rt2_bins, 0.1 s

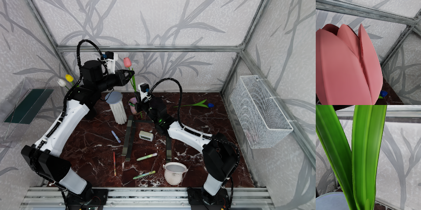R 406 57 341, 79 61 4, 61 -79 -9, 2. L 443 75 440, 71 -68 -18, -54 -69 49, 21. Camera -119 -54 885, 64 0 -77, 0 -100 0

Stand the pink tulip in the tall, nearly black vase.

0 128 128 128 128 128 128 255 128 128 128 129 129 128 255
